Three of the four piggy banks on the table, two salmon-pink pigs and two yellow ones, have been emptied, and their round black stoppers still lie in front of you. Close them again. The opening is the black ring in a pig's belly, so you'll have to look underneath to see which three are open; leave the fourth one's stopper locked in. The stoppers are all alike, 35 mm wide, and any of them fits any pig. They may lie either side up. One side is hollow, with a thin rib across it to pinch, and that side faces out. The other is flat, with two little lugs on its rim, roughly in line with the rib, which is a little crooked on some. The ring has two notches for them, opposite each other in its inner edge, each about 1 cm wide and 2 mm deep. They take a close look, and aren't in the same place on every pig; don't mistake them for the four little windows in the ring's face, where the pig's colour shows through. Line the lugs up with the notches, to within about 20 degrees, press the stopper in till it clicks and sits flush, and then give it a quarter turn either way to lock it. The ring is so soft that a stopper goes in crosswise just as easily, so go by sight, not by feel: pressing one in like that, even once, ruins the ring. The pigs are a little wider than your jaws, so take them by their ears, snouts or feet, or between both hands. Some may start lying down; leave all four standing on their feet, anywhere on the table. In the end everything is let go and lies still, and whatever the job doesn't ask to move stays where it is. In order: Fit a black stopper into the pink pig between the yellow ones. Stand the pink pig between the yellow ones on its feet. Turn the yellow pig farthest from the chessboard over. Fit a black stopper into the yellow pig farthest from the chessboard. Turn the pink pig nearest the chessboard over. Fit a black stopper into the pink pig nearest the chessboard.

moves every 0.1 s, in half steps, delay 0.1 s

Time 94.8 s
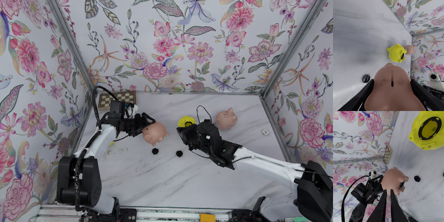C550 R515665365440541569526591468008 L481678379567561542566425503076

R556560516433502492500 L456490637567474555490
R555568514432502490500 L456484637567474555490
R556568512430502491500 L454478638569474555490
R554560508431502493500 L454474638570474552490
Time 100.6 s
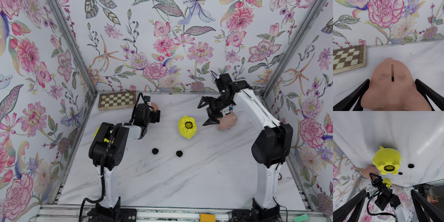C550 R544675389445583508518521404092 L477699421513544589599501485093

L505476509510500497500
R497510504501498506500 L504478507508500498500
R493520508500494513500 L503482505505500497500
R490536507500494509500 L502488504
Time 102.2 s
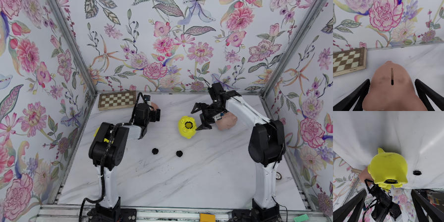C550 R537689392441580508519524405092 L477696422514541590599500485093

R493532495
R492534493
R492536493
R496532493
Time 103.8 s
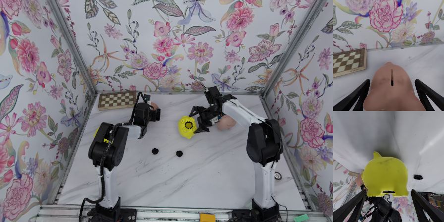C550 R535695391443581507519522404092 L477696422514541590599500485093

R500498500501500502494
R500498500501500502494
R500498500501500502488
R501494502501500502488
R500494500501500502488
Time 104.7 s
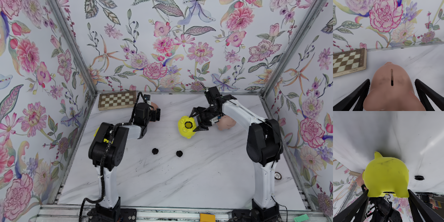C550 R535695392442581508519523405076 L477696422514541590599500485093

R501496497500500500494
R501496497500500500494
R502496499500500500504
R501496497
R501496497
R499496498
R501496497
R501496497
R502496499
R501496497
R499496498
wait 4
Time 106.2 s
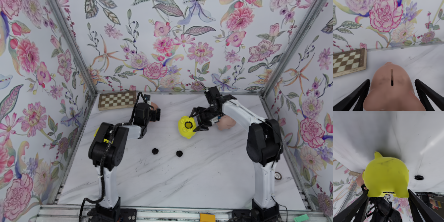C550 R535695392442581508519523405076 L477696422514541590599500485093

hold
hold
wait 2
R503468496503498501500 L498474479
R505440488505496502500 L495446460
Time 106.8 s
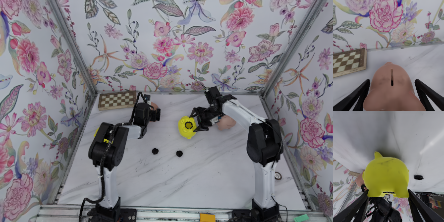C550 R535695391442581508519522404076 L477696422514541590599500485093

R500438482516486501500 L493422443
R492446484529476503500 L493410434
R488464495532474506500 L497434445499500498500
R482490491536468504500 L496480439482502491500
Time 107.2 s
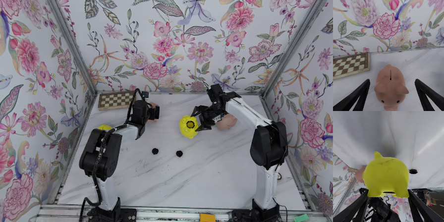C550 R536687387442581507523525406076 L477682416515538591599499484093

R476506492541464506500 L494514431464504483500
R470504491548458507500 L495536426452506477500
R467494497555456510500 L502538425450510472500
R463484503558456513500 L501542432448508468500
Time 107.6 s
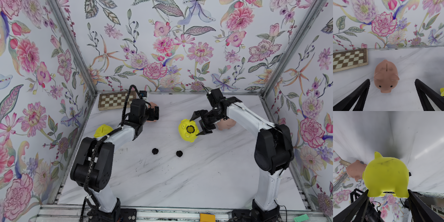C550 R535690381442581507537534414076 L478679408520547586598489483093

R464482505561454514500 L503542436449506466500
R463484503559454514500 L508532442450504465500
R462484501559452514500 L510522445452504464500
R462484500559452514500 L513516451454502463500
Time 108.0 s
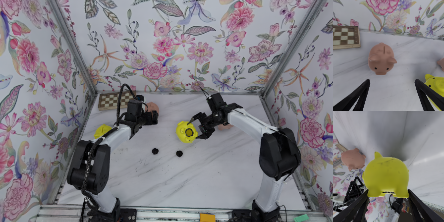C550 R533690378438578511552551431076 L478686400530563571595471486093

R462482500561452514500 L514518452454500463500
R461482498561452514500 L514522452452500464500
R459480499561452514500 L515526454450498465500
R459480499559452514500 L513530455449498466500
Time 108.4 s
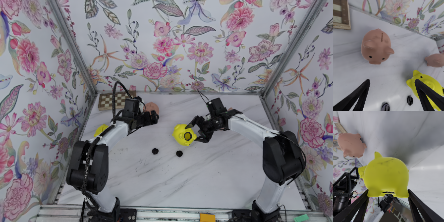C550 R530691374434574512562563454076 L480687395541570559588453494093

R461480498560452516500 L513534455447496467500
R462480497560452516500 L511532452444496466500
R463478494560452516500 L511526452444494466500
R461476495562450515500 L511518452445494468500
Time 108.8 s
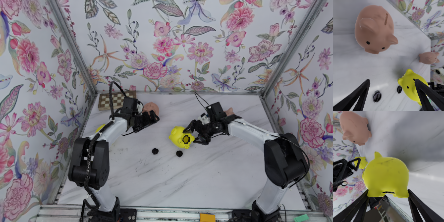C550 R528693371430570512567571480076 L481690390551574544580440508093

R460476492562450515500 L514516452445492468500
R466476500550462515500 L515514454445492468500
R471476506539474514500 L514514457442490467500
R477474512528484515500 L513514464442490467500
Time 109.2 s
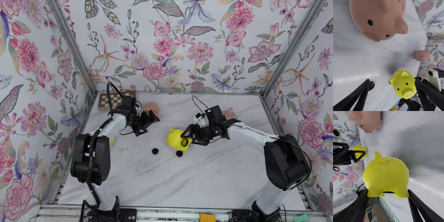C550 R525693368426567511568574505076 L483691386560574529570433526093

R480474513523488513500 L515512468442488467500
R481476512520490512500 L515510472442488467500
R481478512518490513500 L516510474442488467500
R483480511517492511500 L517508480442488467500
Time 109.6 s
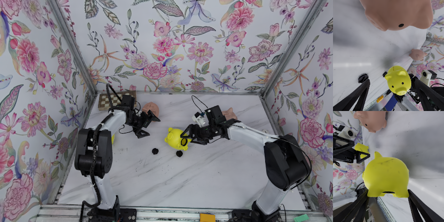C550 R524691368424564512565575512076 L486693385570570515556433548093

R487484509514496509500 L518508482441486468500
R490488507509498504500 L519506484441486468500
R494492505 L519504484441486468500
R498496505 L511502483453490475500
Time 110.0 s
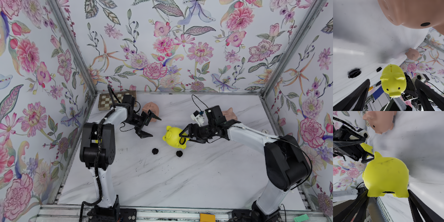C550 R522690369422561513563576517076 L488694385577563506546438564093

R500498504 L506500481467494483500
L501498479478496489500
L500498482482498491500
L499500485485498492500
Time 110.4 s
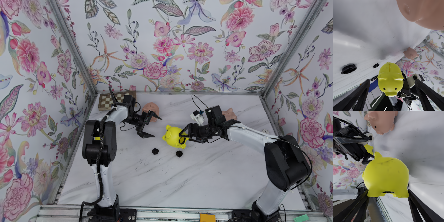C550 R522690369422561513562576518076 L489694385581559502540443572093

L499500485486498494500
L498502488488498495500
L500504491492498497500
L499506494
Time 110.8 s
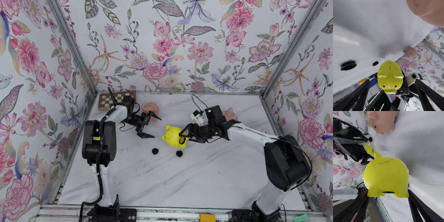C550 R522690369422561513562576518076 L489693384582557500538445574093

L500506496
L500506496
L498506496
R502504499 L498506496
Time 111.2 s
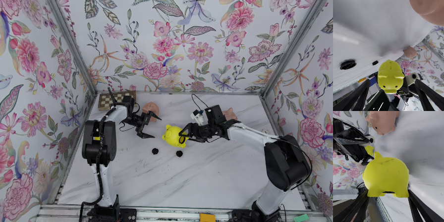C550 R522689369422560514562576518076 L489693383583556500537446575093

R502504499 L498504496
R503504501
hold
hold
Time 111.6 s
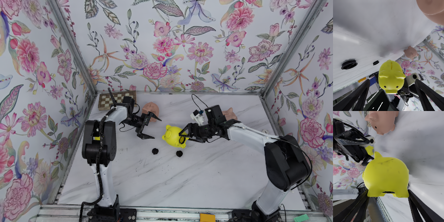C550 R522689369422561513562576518076 L489694383583556499537447576093

hold
L515500499503504487500
L531500495504506478500
L540508495504504482500
L543516496505502493500
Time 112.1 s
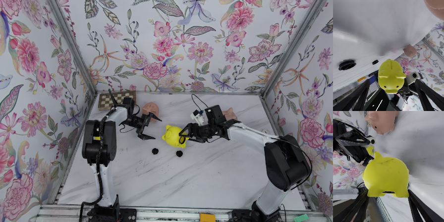C550 R522689369422561513562576518076 L490694382585553499535445576093

L549512499506502499500
L555508501507502501500
L554504504509500500500
L546504506509498500500
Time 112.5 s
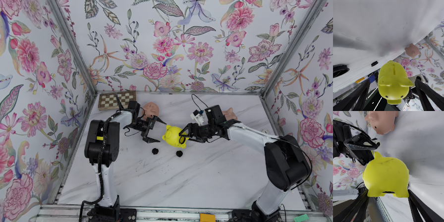C550 R522689369422561514562576518076 L497698380586551497535446576093

L538500508510498502500
L532494510510498502500
L529490508512500501500
L526492507510500502500
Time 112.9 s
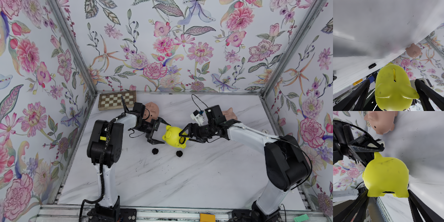C550 R522689369422561513563576518076 L502700379587550497534446577093

L523492506510500502500
L525490505510500502500
L524492503510500502500
L518492504510500502500
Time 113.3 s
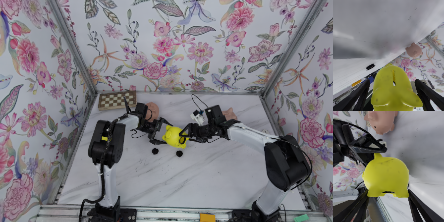C550 R522689369422561513563576518076 L505701379587550496534446577093

L513488507510498502500
L507488510510498502500
L506488508510500502500
L506486508513500503500
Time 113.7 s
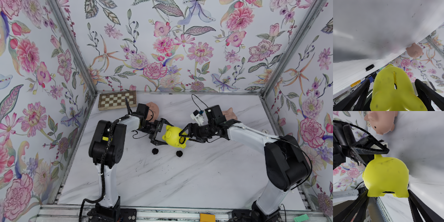C550 R522689369422561513562576518076 L506701378587549497534446577093

L506486508513500503500
L508486507510500502500
L506486503507500501500
L504486503
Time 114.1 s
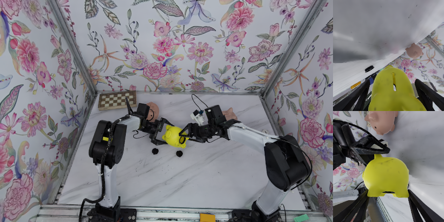C550 R522689369422561514562576518076 L507701379586550498534444576093

L499490503
L499496503
hold
hold
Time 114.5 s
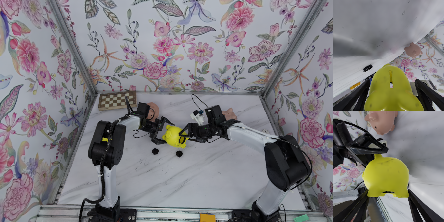C550 R522689369422561514562576518076 L507700379586550499534443575093

hold
L499504498500500500460
L500506496500500500460
L502504495499500498460
L502502495499500498460
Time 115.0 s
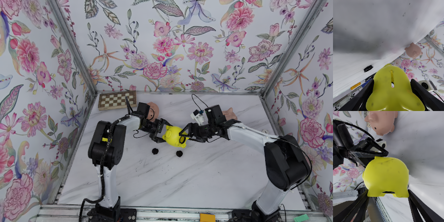C550 R522689370422561514563576518076 L507700379586551499534443575076

L503502496499502498460
L501500497501502497460
hold
hold
L503500496
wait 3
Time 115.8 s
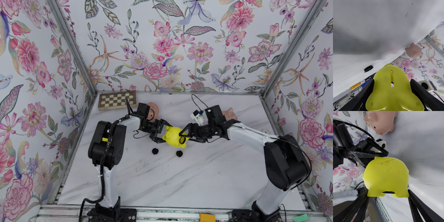C550 R522690369422561514563576518076 L507701379586551499534444575074

hold
hold
R497496499
R497496499499500503518
R498496501499500503518
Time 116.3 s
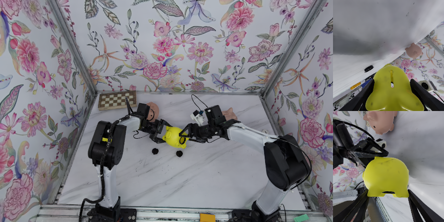C550 R522690369422561514563576517080 L507701379586551499534443575074

R500498500501500502512
hold
R503502496
R503504496
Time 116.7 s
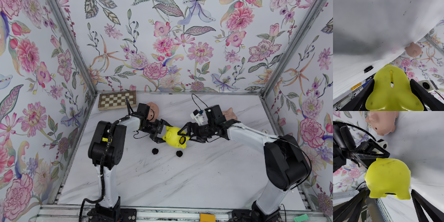C550 R522689370421560514562577517092 L507700379587550499534442574074

R503504496
R502504495
R503504496
R503504496
R503504496
R503504496
R503504496
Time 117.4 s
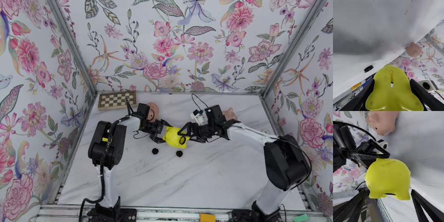C550 R522689370421560514562577518092 L507701379587550499534442574073

R503502496
hold
hold
hold
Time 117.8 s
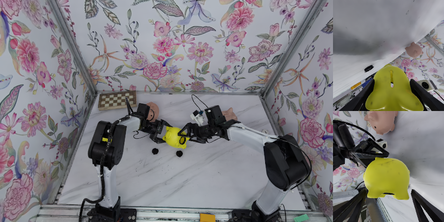C550 R522690369422561513562576518092 L507701379587550499534443575073

hold
hold
hold
hold
